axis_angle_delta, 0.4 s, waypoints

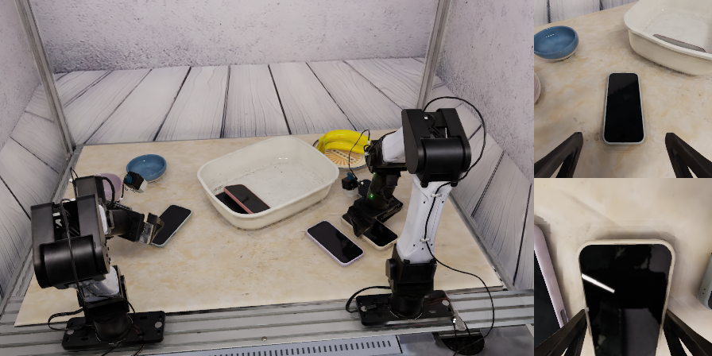R 268 -300 20, 10 7 -99, 50 -87 -1, 76. L 268 268 89, 70 -42 -58, -51 -86 2, 86. Camera -614 38 865, 79 -6 -60, -9 -100 -1

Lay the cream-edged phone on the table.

right position: 0.1 0.0 0.0; rotation: -0.46 -0.78 -0.42 0.2; gripper: 8.7
left position: 0.0 0.0 0.0; gripper: 8.7
